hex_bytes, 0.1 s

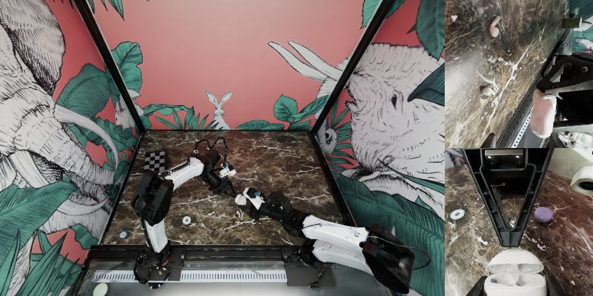R 94 769 324, -79 40 46, 50 0 87, 49. L 40 762 349, 70 60 -38, 51 -80 -31, 47. Camera 887, 0 77 63, 100 0 0

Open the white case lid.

80A8068007F88097F996C8008008008078077FB829
